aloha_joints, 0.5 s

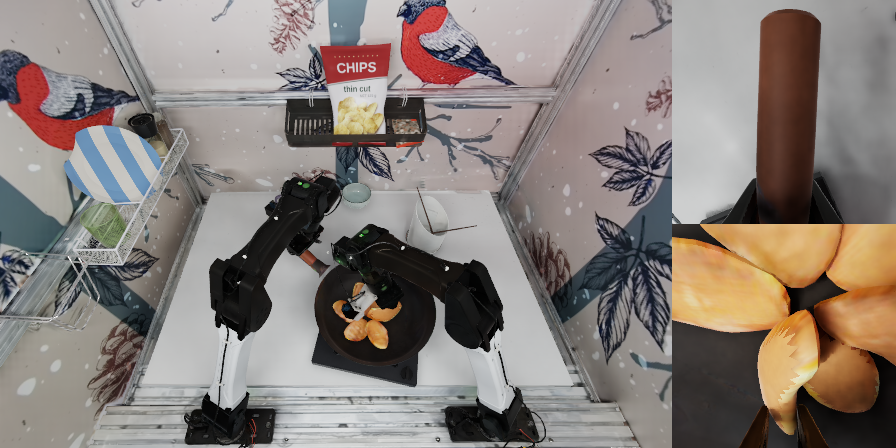R joints 47 122 106 -92 14 -68, 263 -89 104, -6 -37 -93, 88 41 -22, 18. L joints -28 122 126 -91 -20 -81, 390 162 182, 19 29 -94, 80 -60 -2, 31. Camera -119 51 884, 64 0 -77, -1 -100 -1
[-0.492, 2.133, 2.208, -1.596, -0.356, -1.407, 0.35, 0.812, 2.127, 1.850, -1.609, 0.241, -1.190, 0.20]

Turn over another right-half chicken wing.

[-0.492, 2.133, 2.208, -1.596, -0.356, -1.407, 0.27, 0.810, 2.114, 1.843, -1.619, 0.237, -1.194, 0.13]
